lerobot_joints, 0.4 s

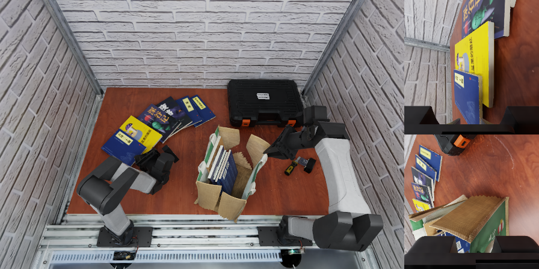R joints -5 76 77 -71 -29 36, 244 -220 232, 34 45 -83, -48 -67 -56, 12. L joints -32 99 25 32 -57 37, 310 296 45, 79 50 -36, -15 -41 -90, 32. Camera -118 25 928, 54 -1 -84, -1 -100 1
{"right_j1.pos": -4.8, "right_j2.pos": 75.5, "right_j3.pos": 76.7, "right_j4.pos": -71.4, "right_j5.pos": -28.9, "right_j6.pos": 35.7, "right_grip.pos": 16, "left_j1.pos": -32.2, "left_j2.pos": 98.8, "left_j3.pos": 24.6, "left_j4.pos": 32.0, "left_j5.pos": -57.4, "left_j6.pos": 37.4, "left_grip.pos": 43}

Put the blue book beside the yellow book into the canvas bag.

{"right_j1.pos": -4.8, "right_j2.pos": 75.5, "right_j3.pos": 76.7, "right_j4.pos": -71.4, "right_j5.pos": -28.9, "right_j6.pos": 35.7, "right_grip.pos": 0, "left_j1.pos": -31.0, "left_j2.pos": 102.6, "left_j3.pos": 23.6, "left_j4.pos": 38.8, "left_j5.pos": -56.1, "left_j6.pos": 39.0, "left_grip.pos": 45}
